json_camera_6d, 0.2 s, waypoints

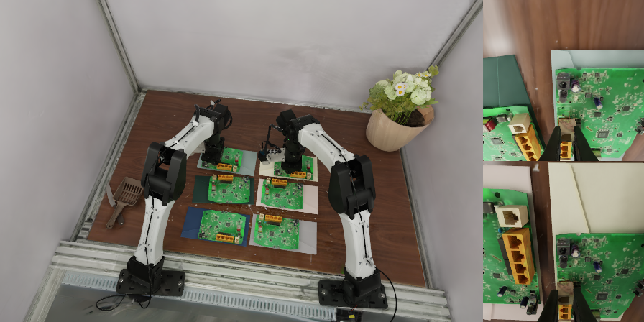R 173 31 1067, -1 54 84, 11 -83 54, 15. L -98 1 1084, 0 53 85, 15 -84 53, 15. Camera 959, 2 -54 -84
{"right": {"position": [0.173, 0.031, 1.067], "rotation": [-0.994, -0.095, 0.054, 0.109, -0.833, 0.542], "gripper": 0.015}, "left": {"position": [-0.098, 0.001, 1.084], "rotation": [-0.988, -0.130, 0.082, 0.153, -0.836, 0.526], "gripper": 0.015}}

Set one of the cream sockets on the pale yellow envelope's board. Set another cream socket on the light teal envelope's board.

{"right": {"position": [0.174, 0.035, 1.074], "rotation": [-0.994, -0.095, 0.061, 0.113, -0.831, 0.544], "gripper": 0.012}, "left": {"position": [-0.102, 0.007, 1.088], "rotation": [-0.988, -0.139, 0.069, 0.155, -0.831, 0.534], "gripper": 0.012}}
